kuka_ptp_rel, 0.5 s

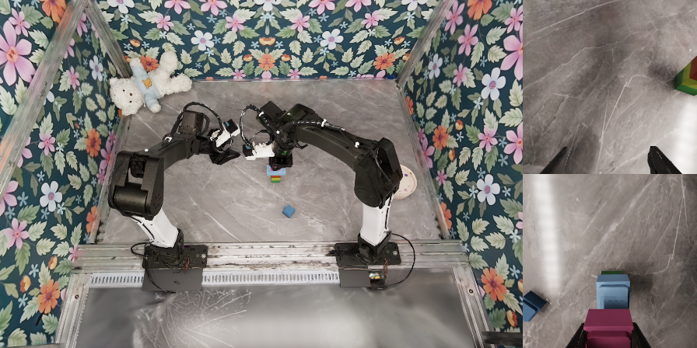R joints 44 109 95 -67 -7 -46, 270 -16 120, 1 18 -98, 100 1 1, 30. L joints -11 95 53 -13 41 42, 352 125 87, 29 -72 -64, -92 -38 2, 60. Camera -197 32 959, 46 0 -89, -2 -100 0

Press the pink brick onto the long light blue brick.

R: PTP_REL {A1 -0.04, A2 -0.01, A3 0.09, A4 -0.12, A5 -0.14, A6 0.37}
R: GRIP(0.0)
L: GRIP(61.1)
